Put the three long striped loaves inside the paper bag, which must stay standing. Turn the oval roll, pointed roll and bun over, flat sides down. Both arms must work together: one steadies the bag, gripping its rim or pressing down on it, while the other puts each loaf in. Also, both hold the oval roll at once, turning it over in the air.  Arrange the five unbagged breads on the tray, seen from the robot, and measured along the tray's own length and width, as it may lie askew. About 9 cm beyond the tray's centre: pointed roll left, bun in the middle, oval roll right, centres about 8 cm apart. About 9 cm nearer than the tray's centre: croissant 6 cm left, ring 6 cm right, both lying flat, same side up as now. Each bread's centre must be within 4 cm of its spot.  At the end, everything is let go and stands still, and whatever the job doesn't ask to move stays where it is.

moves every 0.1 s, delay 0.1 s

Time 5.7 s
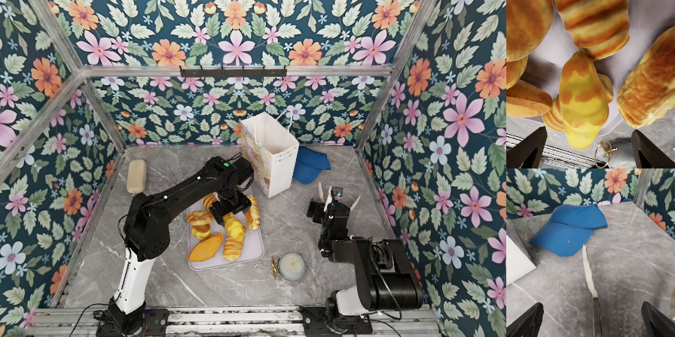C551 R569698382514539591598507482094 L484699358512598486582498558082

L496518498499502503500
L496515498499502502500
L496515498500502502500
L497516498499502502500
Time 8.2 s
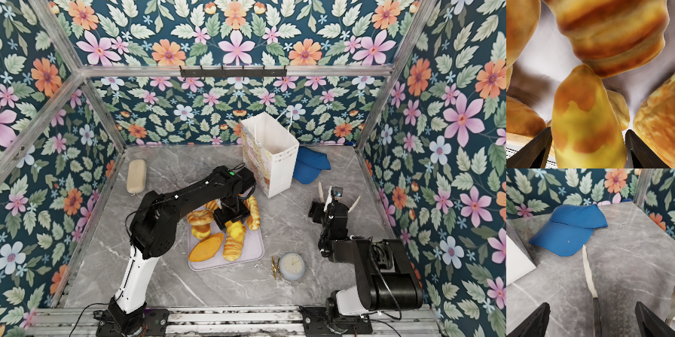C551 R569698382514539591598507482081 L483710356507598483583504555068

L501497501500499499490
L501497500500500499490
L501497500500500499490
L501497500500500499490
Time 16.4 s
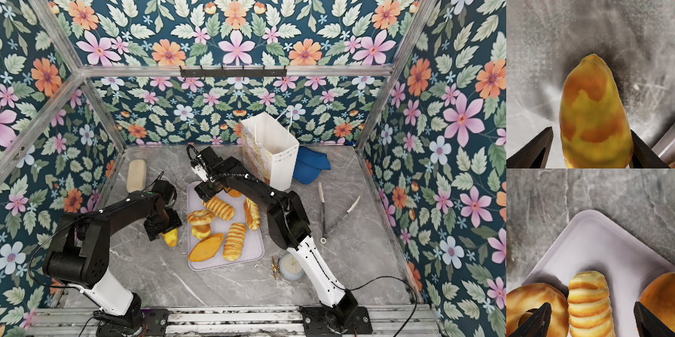C551 R454702392462587532567502574079 L421716355499600507583497555070

R494545496495498492500 L501446509506502494500
R496538498495499493500 L499455515505503490500
R498529499497499495500 L498462521505505487500
R498524501497500496500 L498464528506505484500
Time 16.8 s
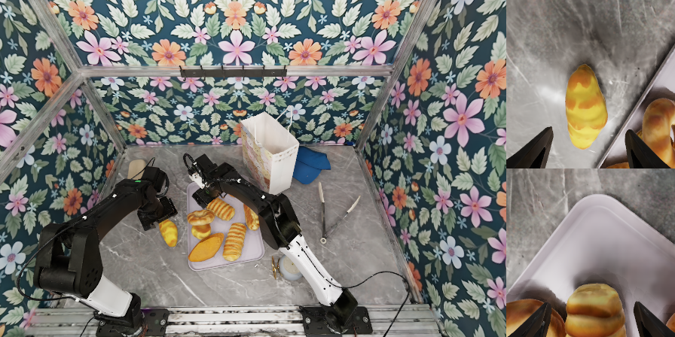C551 R450714392466590528566502576079 L420702360505599512583489555070

R501519499498500496500 L500466533507507483500
R502514499498500496500 L503469534507508482500
R505513496498500496500 L504471533507509481500
R504511496498500496500 L506469534508509481500
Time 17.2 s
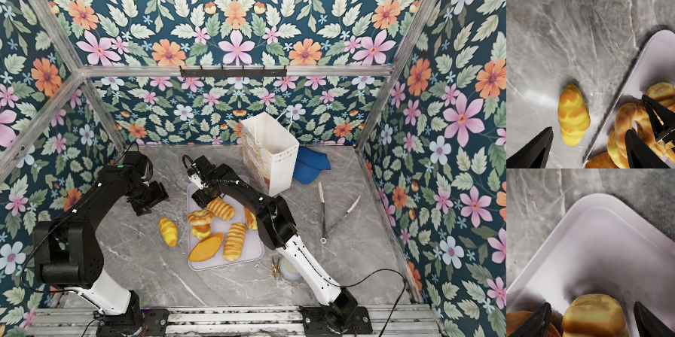C551 R449716393466590527565502576079 L416693371519596518580474553070

R504511496498500496500 L509466535509509480500
R504511497498500496500 L511467533509509481500
R504510497499500497500 L515466533509509480500
R503508497 L518465533509509479500
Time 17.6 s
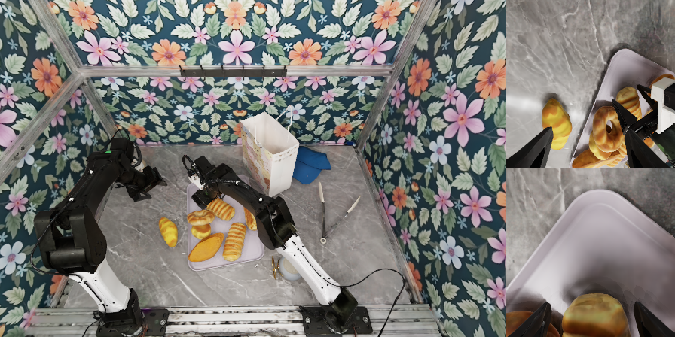C551 R450717392467591526565502576079 L416685382535591524577458548070

R502505498 L518467530509508480500
R500497501 L521467530509507479500
R499496502 L524465530509507479500
R499496502 L524466529510507480500
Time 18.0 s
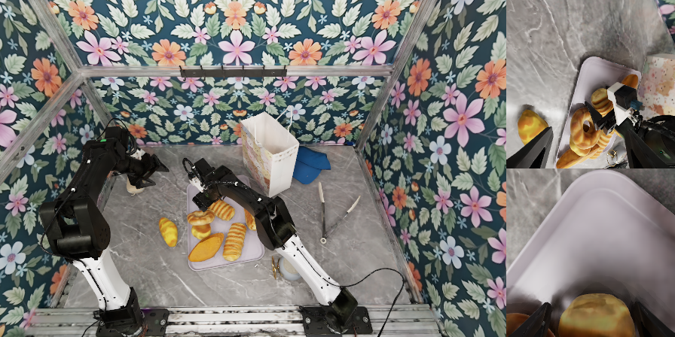C551 R451720391469592525565502576079 L418678392551582527571443542070

R499496502 L527465529510507479500
R500496501 L529464528510507478500
R500496501 L529464528510506479500
R500496501 L532463528509506479500
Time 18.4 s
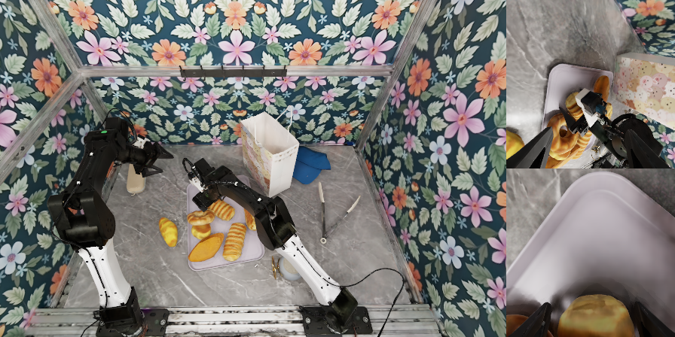C551 R450720391469592525565501576079 L423672401564570530562429534070

R500496500 L534461529510506478500
R500496500 L536461529511506479500
R500496500 L540461528511507478500
R500496500 L540459529512507478500
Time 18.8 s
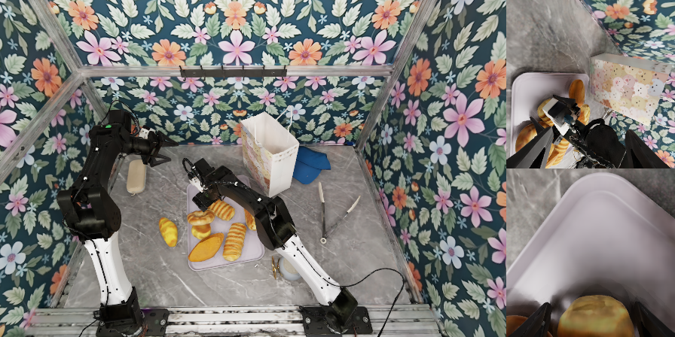C551 R450720392469592525565501576079 L430665410575557532550418529070

R500496500 L539458529512507478500
R500496500 L538458528513507479500
R500497500 L535458525512507480500
R500497500 L532459522512507482500
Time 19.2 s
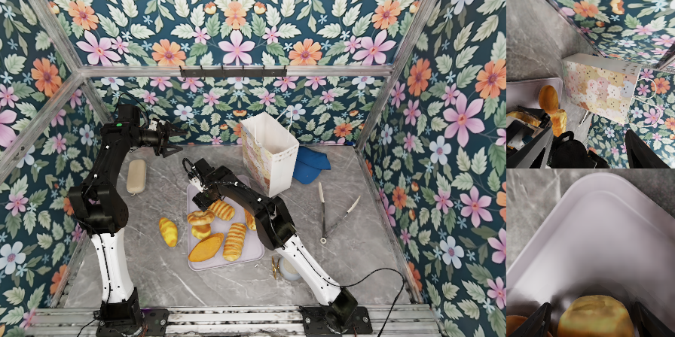C551 R450720392469592525565501576079 L439660419584542534536410524070

R500497500 L527462518512507484500
R500497500 L522466513512506487500
R500497500 L520468510511506489500
R500497500 L518472508510506491500
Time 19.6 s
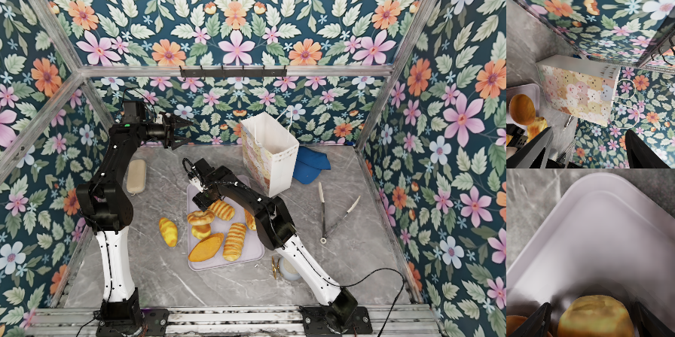C551 R450720392469592525565501576079 L445654425589530534524405519070

R500497500 L517477506509506492500
R500497500 L516478505509506493500
R500497500 L516476504510506493500
R500498500 L516476503510506494500
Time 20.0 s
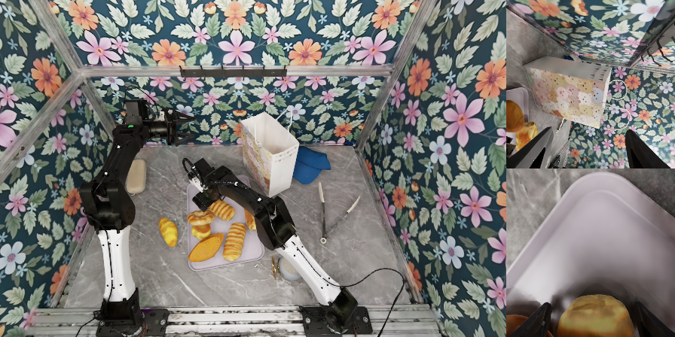C551 R450720391469592525565501576079 L447652427591524535519403517070

L516477503510506494500
L514480501509506495500
L511480499509505496500
R500502500 L509481498509505497500
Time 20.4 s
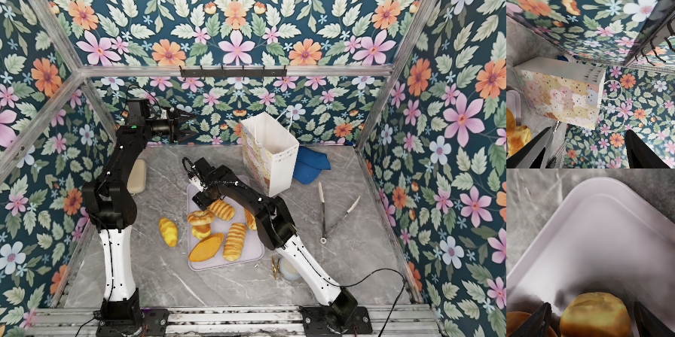C551 R450719391469591526565501576079 L449651429592520534516403516070

L509482497509505498500
L509483496508505498500
L509484496508505498500
L508485497507504499500
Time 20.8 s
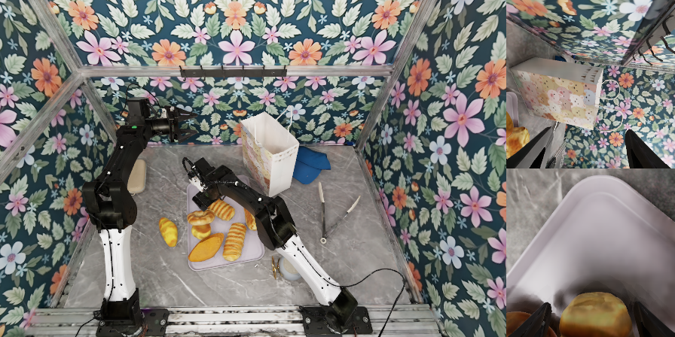C551 R451719391469592525565501576079 L450650429592519534515402514070

L506488497506503499500
L503491498504502500500
L500496500
L499498500
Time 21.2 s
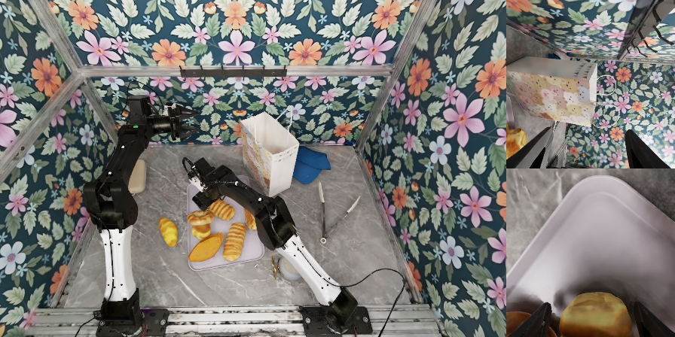C551 R451719391469592525565501576079 L452646429594516531514401508070

L498502501
L498506501
L499506501
L498506501
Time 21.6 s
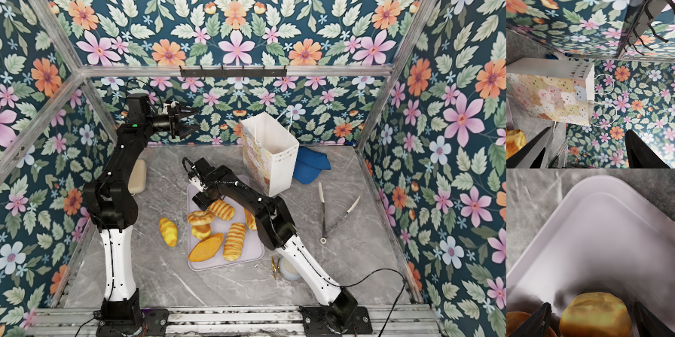C551 R450719391469592525565501576079 L452645428594515531514401506070

L498503501
hold
hold
hold
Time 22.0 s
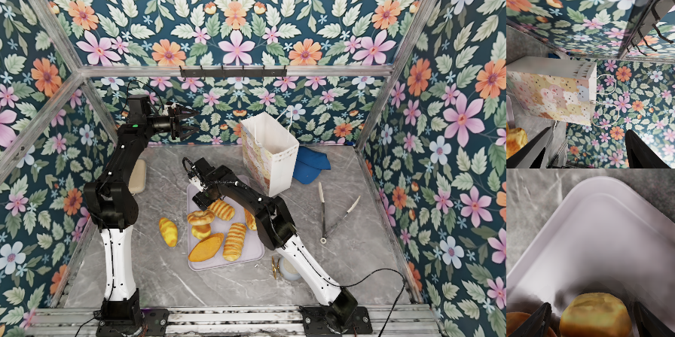C551 R450719391469591526565501576079 L452646428594516531514401508070

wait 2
R500501500500500500494
R500501501500500500494
R500501500500500500488
R500501500499500500488
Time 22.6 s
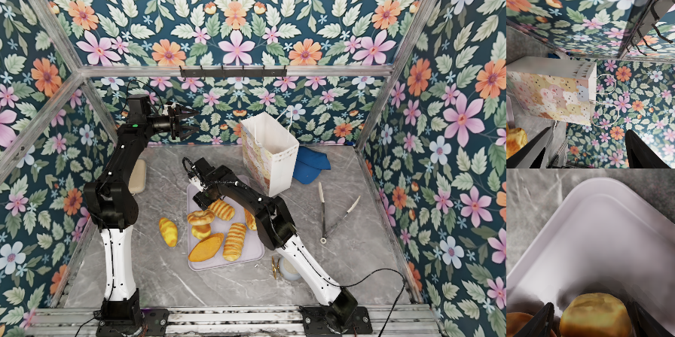C551 R450719392469591526565501576072 L452646428594516531514401508070

R501501500499500500488
R501501500499500499488
R501502500500500499488
R501502500500500499488
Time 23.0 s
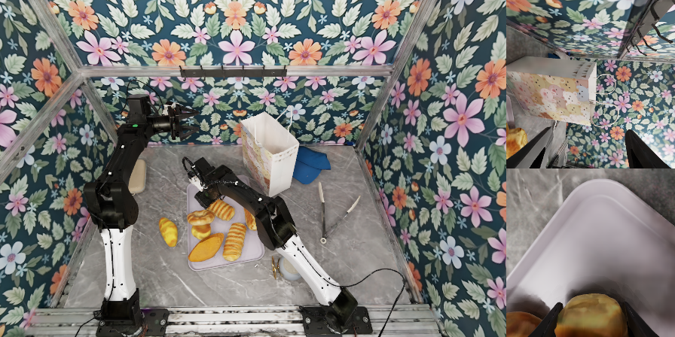C551 R450718392468591526565501576054 L452646428594516531514401508070

R502507499499500499488
R502508499499500499494
R502507499499500499494
R503492498500500500494
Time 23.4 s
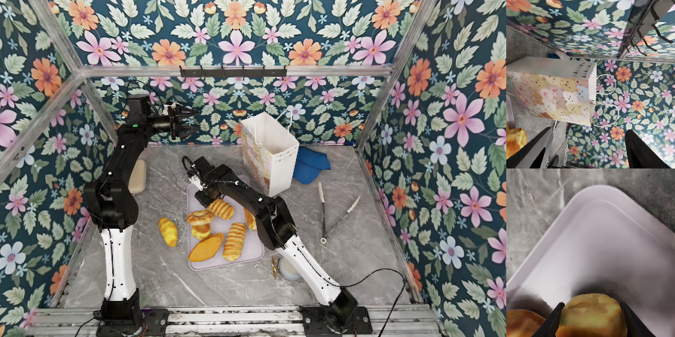C551 R450718392468591526565501576052 L452646428594516531514401508070

R503475499502500503504
R508455497505501505500
R511434496507503507500
R518430494508507508500
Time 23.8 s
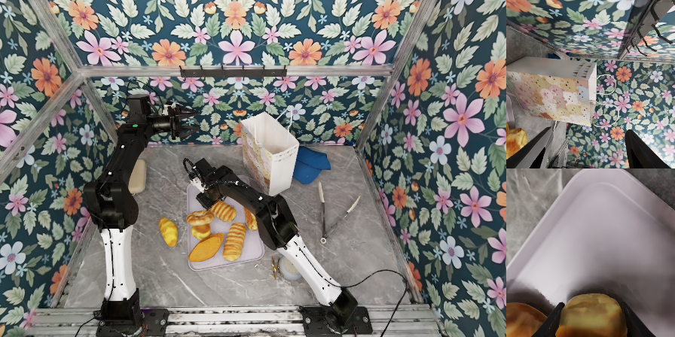C551 R453718389470592524565501576052 L452646428594516531514401508070

R523433495509511509500
R530448493507514508500
R534464494506516506500
R536474494505518505500
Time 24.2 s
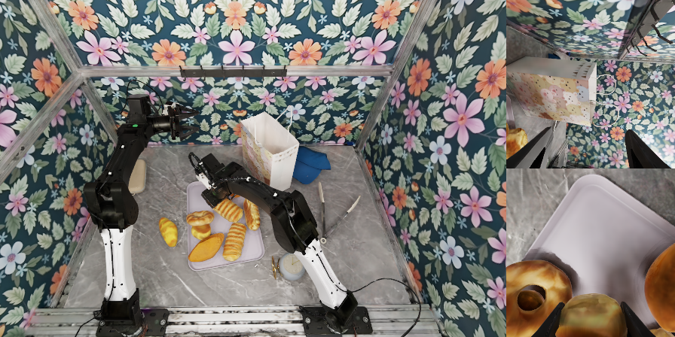C551 R461703383469590529571502571052 L452646428594516531514401508070

R538478493504519504500
R526477498504515505500
R526475498505516505500
R529475496505517505500
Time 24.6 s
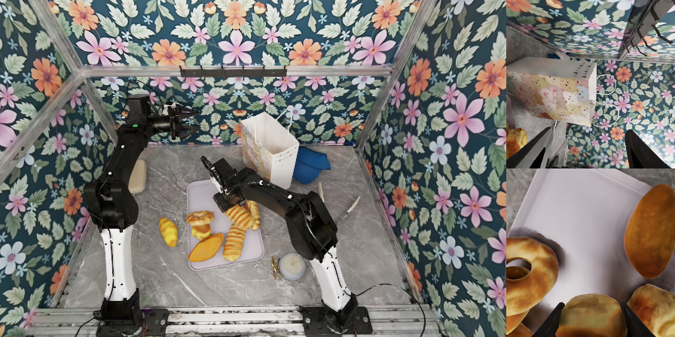C551 R473701379474591533580502559052 L452646428594516531514401508070

R539479489504518503500
R530479494504515503500
R530478496505516503500
R532481495504517503500
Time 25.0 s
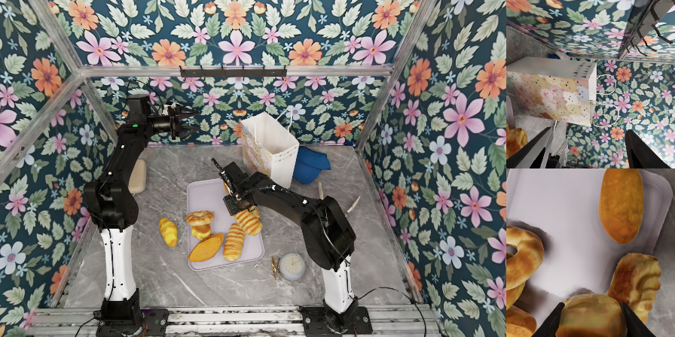C551 R484698375478591536588502548052 L452646428594516531514401508070

R541484488502518502500
R533484493503515502500
R534484494503516502500
R537487493503517501500
